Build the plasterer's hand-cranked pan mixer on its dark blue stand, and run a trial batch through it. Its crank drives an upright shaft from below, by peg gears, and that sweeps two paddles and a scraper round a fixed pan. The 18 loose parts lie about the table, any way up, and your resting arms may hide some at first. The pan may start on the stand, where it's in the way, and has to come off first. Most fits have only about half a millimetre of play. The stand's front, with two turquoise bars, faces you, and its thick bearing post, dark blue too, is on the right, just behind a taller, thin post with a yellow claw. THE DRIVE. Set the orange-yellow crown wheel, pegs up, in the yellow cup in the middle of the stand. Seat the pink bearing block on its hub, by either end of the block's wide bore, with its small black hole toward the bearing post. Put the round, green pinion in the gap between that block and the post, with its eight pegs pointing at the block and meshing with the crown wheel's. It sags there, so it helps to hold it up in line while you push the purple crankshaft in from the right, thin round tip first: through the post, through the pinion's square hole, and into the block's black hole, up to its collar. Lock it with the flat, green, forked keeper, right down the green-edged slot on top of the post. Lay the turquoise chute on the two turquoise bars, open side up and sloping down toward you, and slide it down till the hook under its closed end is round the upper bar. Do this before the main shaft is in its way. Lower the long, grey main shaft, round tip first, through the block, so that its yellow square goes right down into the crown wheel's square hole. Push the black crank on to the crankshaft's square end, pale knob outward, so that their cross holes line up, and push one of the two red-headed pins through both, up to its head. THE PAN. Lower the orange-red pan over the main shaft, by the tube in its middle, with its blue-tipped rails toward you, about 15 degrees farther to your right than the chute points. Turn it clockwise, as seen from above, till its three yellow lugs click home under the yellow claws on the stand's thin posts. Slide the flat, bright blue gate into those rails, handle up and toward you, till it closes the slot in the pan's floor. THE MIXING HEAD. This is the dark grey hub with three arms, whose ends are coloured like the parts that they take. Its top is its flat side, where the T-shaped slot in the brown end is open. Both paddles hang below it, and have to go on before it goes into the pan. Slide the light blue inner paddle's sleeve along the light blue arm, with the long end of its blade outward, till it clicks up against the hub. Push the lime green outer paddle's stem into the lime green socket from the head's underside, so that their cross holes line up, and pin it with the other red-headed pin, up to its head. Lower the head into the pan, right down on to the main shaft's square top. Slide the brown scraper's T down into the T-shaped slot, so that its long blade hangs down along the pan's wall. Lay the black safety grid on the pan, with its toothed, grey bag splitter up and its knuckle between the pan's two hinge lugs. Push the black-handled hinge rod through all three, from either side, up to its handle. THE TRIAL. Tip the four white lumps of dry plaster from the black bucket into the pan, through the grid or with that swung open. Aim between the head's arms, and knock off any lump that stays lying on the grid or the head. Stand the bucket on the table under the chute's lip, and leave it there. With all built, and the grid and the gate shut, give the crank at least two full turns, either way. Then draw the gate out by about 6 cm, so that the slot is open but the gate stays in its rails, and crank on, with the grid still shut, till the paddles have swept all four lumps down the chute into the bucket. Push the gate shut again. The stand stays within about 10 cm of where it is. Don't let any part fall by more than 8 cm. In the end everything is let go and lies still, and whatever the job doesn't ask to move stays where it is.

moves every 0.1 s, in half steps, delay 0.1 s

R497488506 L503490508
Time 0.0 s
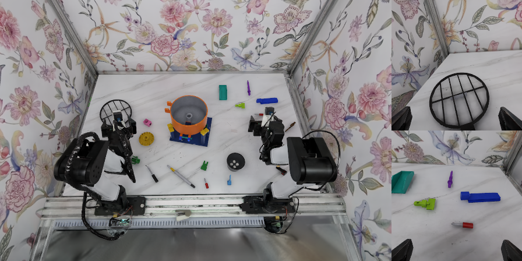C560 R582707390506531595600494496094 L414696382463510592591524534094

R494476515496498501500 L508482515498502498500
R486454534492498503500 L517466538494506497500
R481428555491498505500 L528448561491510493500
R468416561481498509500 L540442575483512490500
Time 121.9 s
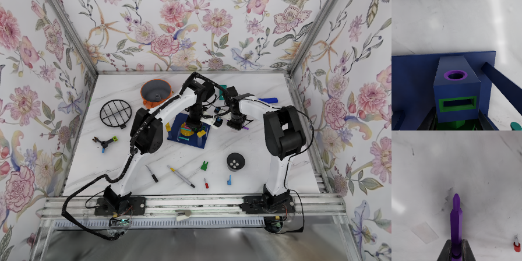C560 R557722389521595523547470583011 L505713377506599488468491406038

R506492531520506495490
R505492526516506496490
R507494521514506496490
R507494521514506496490
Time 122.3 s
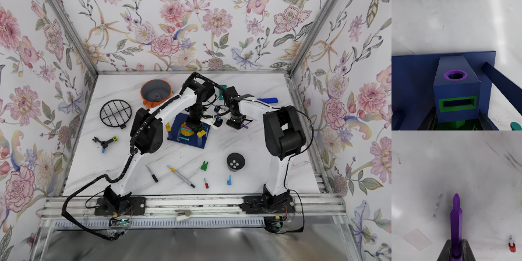C560 R557722390521594526548467581011 L505713377506599488468491406038

R504494518512504496490
R504496512508502497490
R501496506
hold
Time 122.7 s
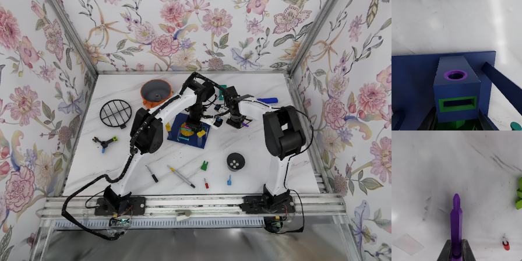C560 R558722393524592531549461578011 L505713377506599488468491406038

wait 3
R500504500494500503490
R500510500493500505490
R500512500491500507490
R498518500491498507490
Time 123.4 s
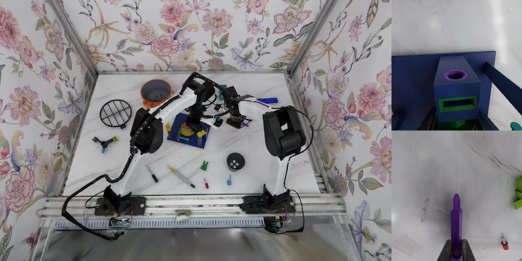C560 R558722393524592531549461578011 L505713377506599488468491406038

R498522500491498507490
R500518502493498505490
R501520504495500505490
R501522506495500505490
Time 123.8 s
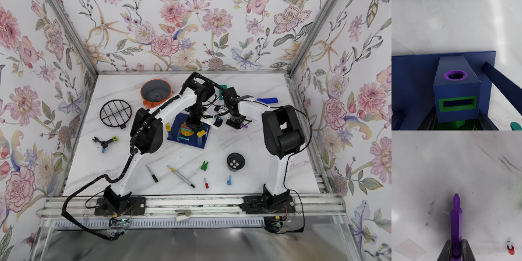C560 R557724392523593529549464579011 L505713377506599488468491406038

R499520506497498504490
R501516504
R501512504
R502512502
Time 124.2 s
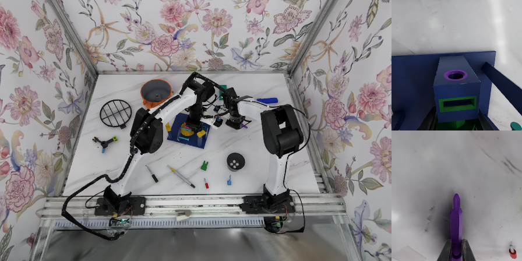C560 R557725393522593529549464579011 L505713377506599488468491406038

R502512500494500503490
R502512498494500503490
R502510498494500503490
R500500500500500500490
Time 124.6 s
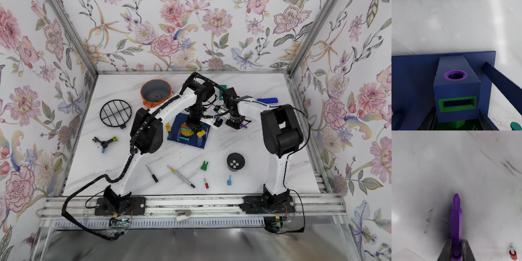C560 R557725393522593529550464579011 L505713377506599488468491406038

hold
R500498500
hold
R500498500500500500514
R500498500500500500510
R500498500500500500507
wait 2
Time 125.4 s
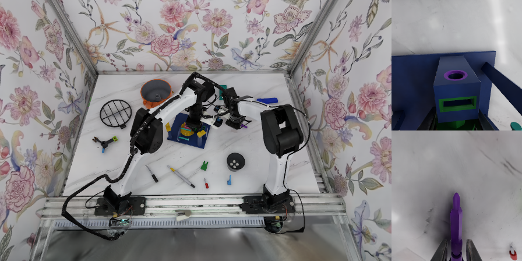C560 R557725393522593529550464579020 L505713377506599488468491406038

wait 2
R495486495
R491474491
R486458486
R484442486
R481432490
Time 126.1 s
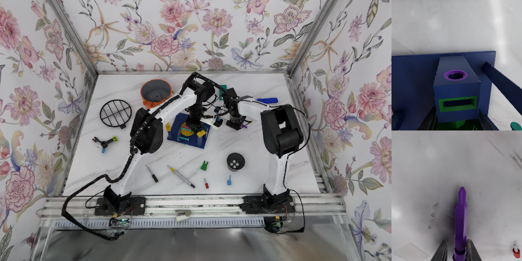C560 R557725391523594526549466580020 L505713377506599488468491406038

R481428494506500503500
R485444496506500503500
R492460497
R492470497
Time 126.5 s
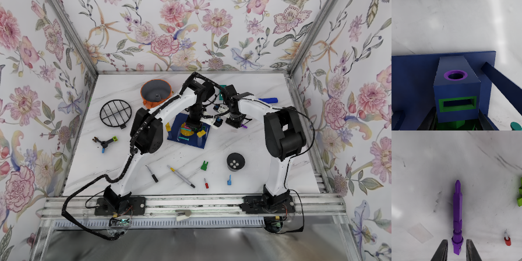C560 R556719390522594527549465580020 L505713377506599488468491406038

R490474499
R488474502506500501500
R488474504506500503500
R491474505506500501500
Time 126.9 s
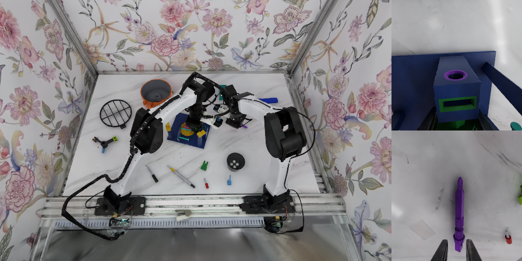C560 R556718389522594526549466580020 L505713377506599488468491406038

R495480507506502501500
R499490504
hold
hold
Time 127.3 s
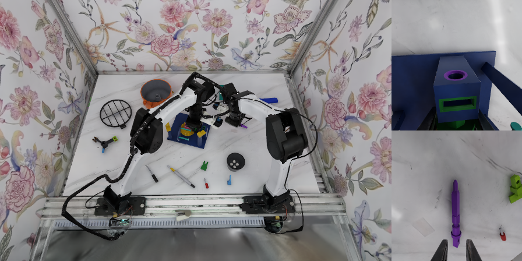C560 R554715390521593529550464579020 L505713377506599488468491406038

hold
hold
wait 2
R497484508500500500505
R492466517502500502505
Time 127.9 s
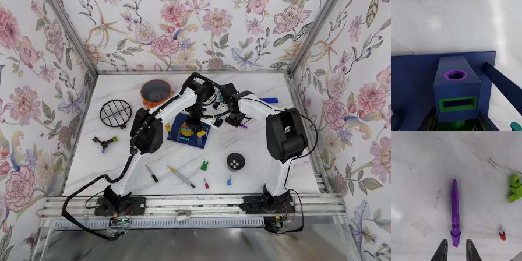C560 R555715390522593529550464579021 L505713377506599488468491406038

R490430532503500506500
R491408538501500508500
R508392527493496525500
R526396511483490541500
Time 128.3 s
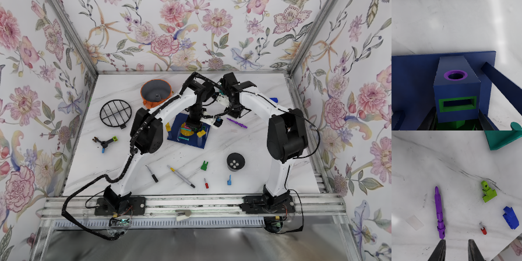C560 R552701397518592535551461576024 L505713377506599488468491406038

R559446486476484560500
R571484470476478576500
R561528456489472586500
R545550456504468594500
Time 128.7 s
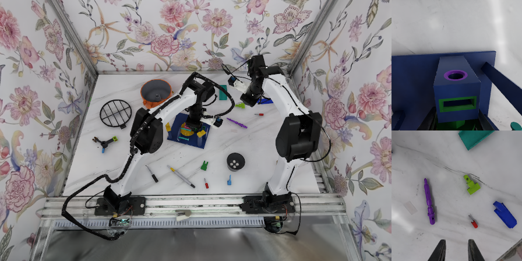C560 R565691398494595529561480577024 L505713377506599488468491406038

R525570456527466595500
R518568471549470594500
R503566473561474583500
R493556481570478569500
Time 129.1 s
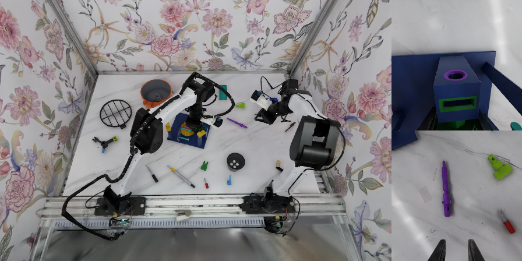C560 R576708386453584529561507579024 L505713377506599488468491406038

R481540492565482550500
R476530501557486537500
R476520513546488524500
R479522511531490518500
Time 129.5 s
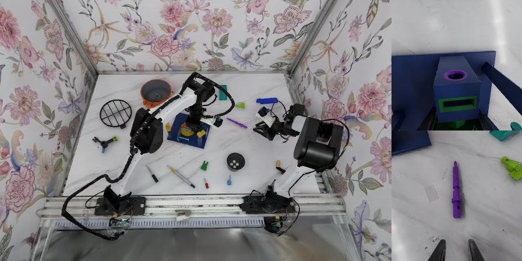C560 R575719381436564543557503582024 L505713377506599488468491406038

R487514508520492515500
R490506503514494512500
R490502499510494513500
R489504493506494513500
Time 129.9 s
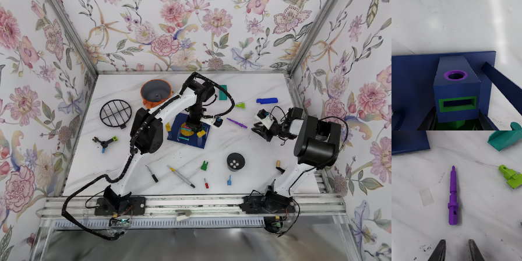C560 R574721383434559547556496583024 L505713377506599488468491406038

R489504489504494514500
R489506489502496514500
R490506489502496512500
R493500495501498508500
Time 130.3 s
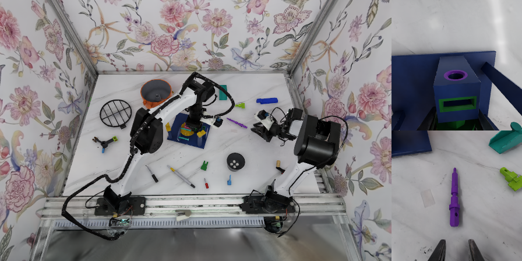C560 R574721383432556547555497584024 L505713377506599488468491406038

R496496499
hold
hold
hold
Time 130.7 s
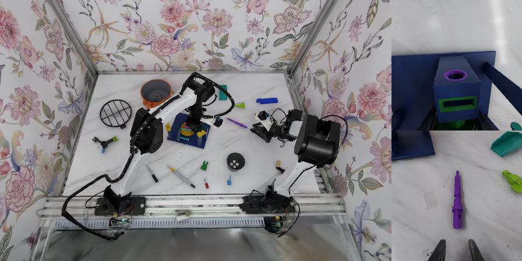C560 R573721382430553547554497584024 L505713377506599488468491406038

hold
hold
R493508507498500500513
R484514514498500502513
R473522522498500502506
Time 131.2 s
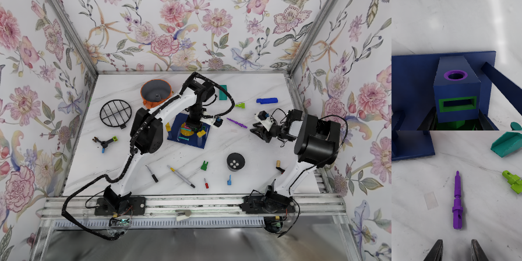C560 R573721383430553547554497584033 L505713377506599488468491406038

R465526525
R465524525
R473522526
R487516522
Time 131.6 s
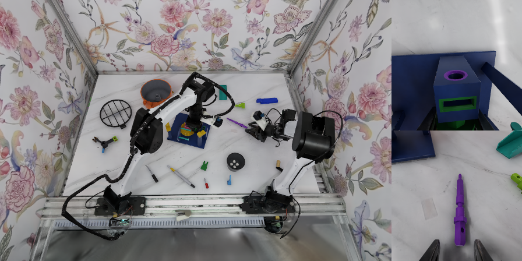C560 R568724385428552546553499585037 L505713377506599488468491406038

R496512517499504496500
R501510510497504494500
R501510508497504494500
R501510506497504494500
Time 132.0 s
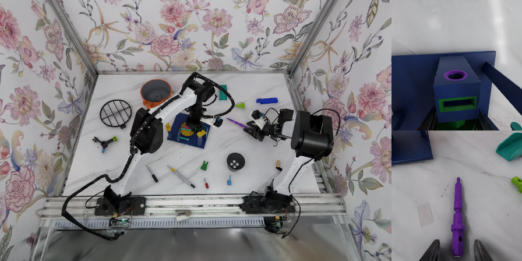C560 R566725386427551546553499585037 L505713377506599488468491406038

R501510506497504494500
R501510504
R500508502
R500504500
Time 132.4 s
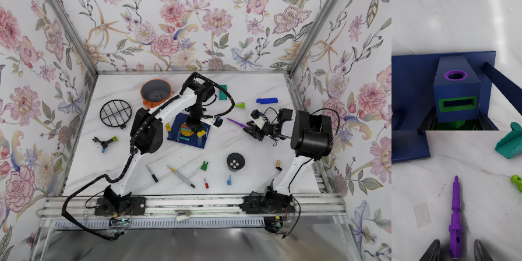C560 R566726387429553547554499584037 L505713377506599488468491406038

hold
hold
hold
hold
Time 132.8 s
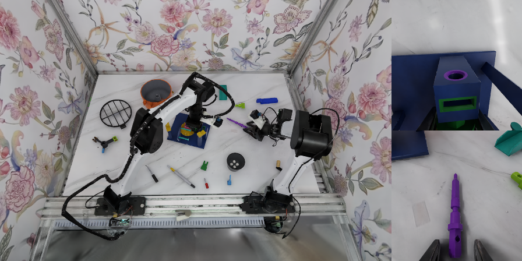C560 R566726387430553547555499584037 L505713377506599488468491406038

R500498500500498500463
R500498500500498500463
R500498500500498500486
R500498502500500500489
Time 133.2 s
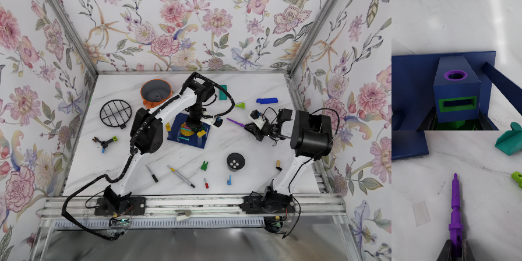C560 R566727387430554547555499584011 L505713377506599488468491406038

R500498502502500500489
R500498502502500500489
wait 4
R500480502
R500464500
R493440493504496499490
R488420485510492497490
R472420453525482491490
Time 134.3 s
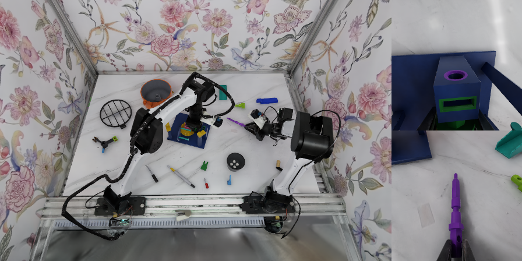C560 R566723386430554546555499584011 L505713377506599488468491406038

R458428423537472487490
R440458395542466484490
R431480390544462484490
R428490413541466487490
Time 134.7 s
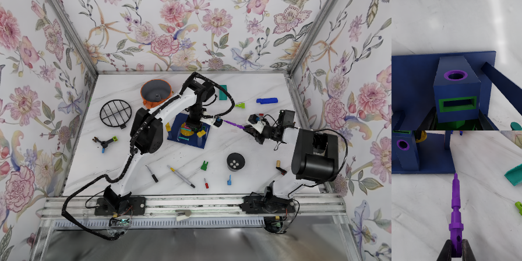C560 R560713375428552547543481588011 L505713377506599488468491406038

R434490440541470489490
R448484475533480494490
R461484497526490497490
R481486511518498500490
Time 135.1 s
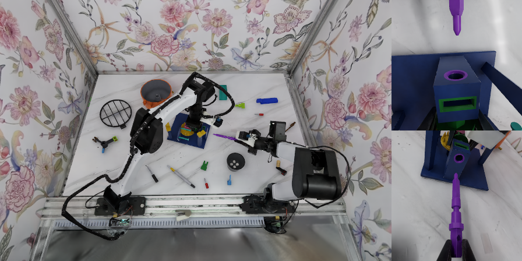C560 R549714363423548542527466590011 L505713377506599488468491406038

R493488511510502501490
R503490510506506501490
R503494508504504499490
R503494506
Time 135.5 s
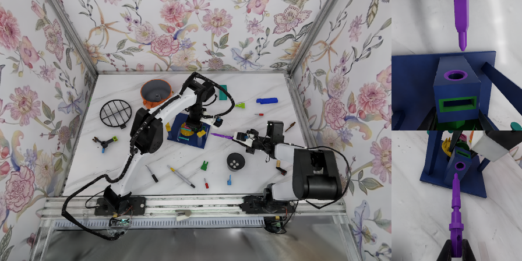C560 R547713364423546543526461588011 L505713377506599488468491406038

R503494504
R503494504
R502496502
hold
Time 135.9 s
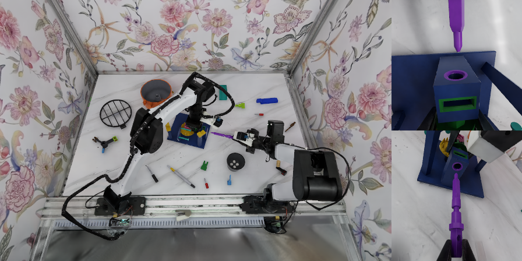C560 R547712365423546544527460588011 L505713377506599488468491406038

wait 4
R496502503
R490504503502502502490
R487504506
R485506506
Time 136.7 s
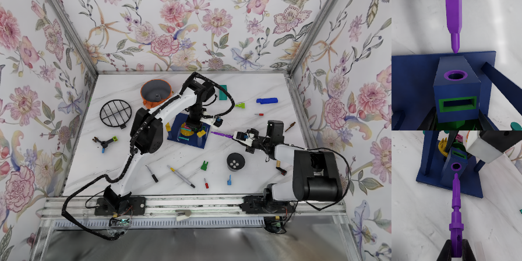C560 R547712365423546545527459587011 L505713377506599488468491406038

R487504510
R489506510500502502490
R491506507
R495506505
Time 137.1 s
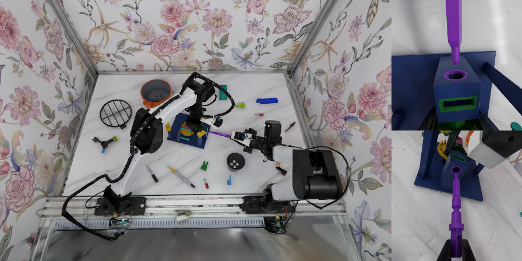C560 R545712365423545546528459587011 L505713377506599488468491406038

R497504504
R496506503
R496506501
R498508500
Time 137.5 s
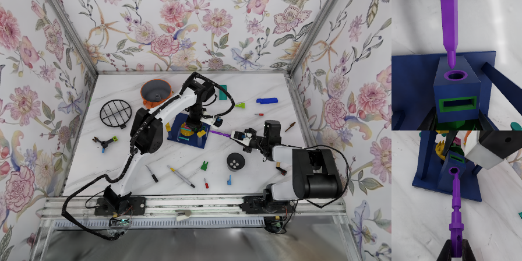C560 R544712366423544547529458586011 L505713377506599488468491406038

R498506500
hold
hold
hold
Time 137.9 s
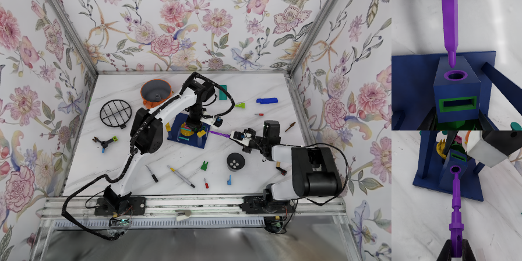C560 R544713366423545546529459587011 L505713377506599488468491406038

hold
R494502501
R488502502
R488502502
R488500504
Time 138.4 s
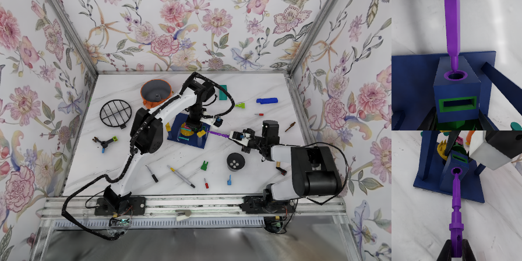C560 R543713366423545546528459587011 L505713377506599488468491406038

R489500506
R491498507
R489498508
R489498508
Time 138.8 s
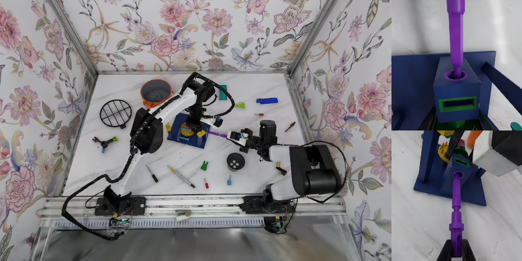C560 R541713366423545545528459587011 L505713377506599488468491406038

R489498508
R489498510
R487498510
R487498508
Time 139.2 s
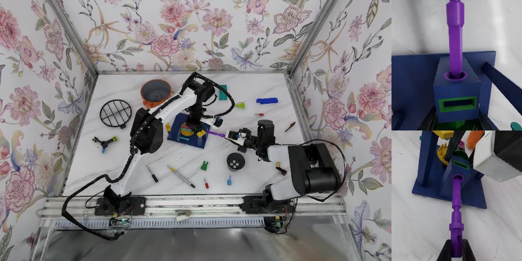C560 R539713367423544546528459587011 L505713377506599488468491406038

R485498508
R485500508
R487500508
R487500508
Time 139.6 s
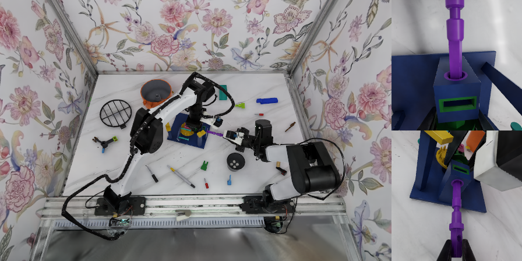C560 R537713368423544547529458586011 L505713377506599488468491406038

R485500510
R485500510
R485500510
R485500510
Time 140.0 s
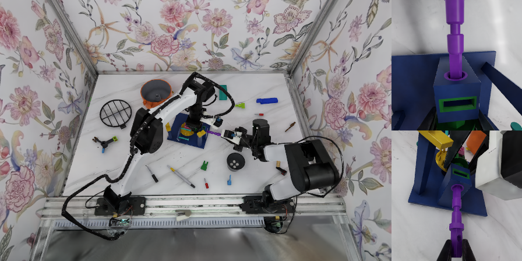C560 R534713368423544546528458586011 L505713377506599488468491406038

R487500508
R485500510
R500500500500500500490
R500500500
